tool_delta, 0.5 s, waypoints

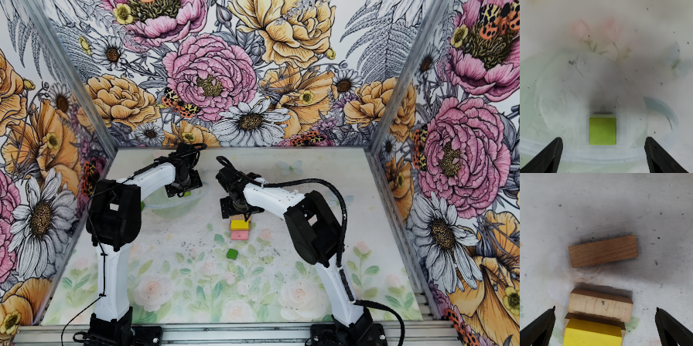R -60 829 531, -7 94 33, 98 0 20, 93. L -281 838 637, -16 90 40, 91 -2 41, 78. Camera 884, 0 76 65, 100 0 0

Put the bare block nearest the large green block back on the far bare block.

R538495512507509485501 L500500500500500500501
